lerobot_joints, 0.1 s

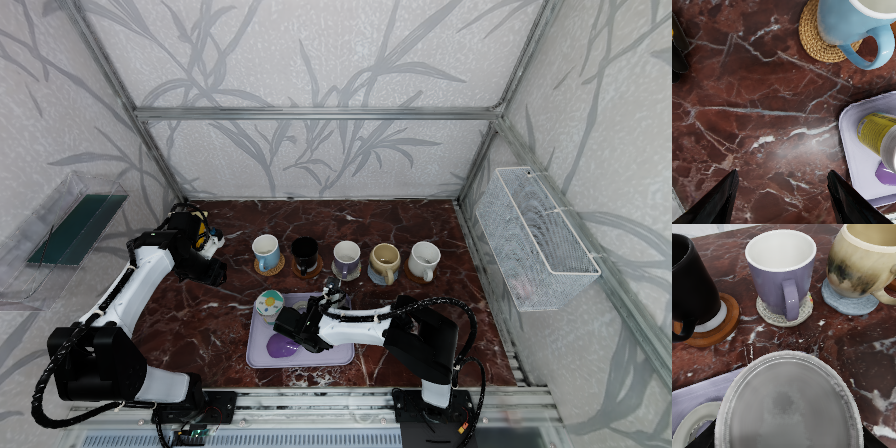R joints 68 105 63 -39 52 82, 250 -46 75, 76 -22 -61, -31 -95 -4, 69. L joints 1 83 71 -64 4 15, 298 295 151, 23 -6 -97, -26 -97 0, 71. Camera -117 -56 883, 64 0 -77, 0 -100 0
{"right_j1.pos": 67.8, "right_j2.pos": 105.3, "right_j3.pos": 62.7, "right_j4.pos": -39.0, "right_j5.pos": 52.1, "right_j6.pos": 82.5, "right_grip.pos": 74, "left_j1.pos": 1.0, "left_j2.pos": 83.1, "left_j3.pos": 70.7, "left_j4.pos": -63.6, "left_j5.pos": 3.6, "left_j6.pos": 15.1, "left_grip.pos": 76}

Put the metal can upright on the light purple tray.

{"right_j1.pos": 68.4, "right_j2.pos": 107.5, "right_j3.pos": 61.1, "right_j4.pos": -35.5, "right_j5.pos": 53.2, "right_j6.pos": 80.6, "right_grip.pos": 68, "left_j1.pos": 1.0, "left_j2.pos": 83.1, "left_j3.pos": 70.7, "left_j4.pos": -63.6, "left_j5.pos": 3.6, "left_j6.pos": 15.1, "left_grip.pos": 75}
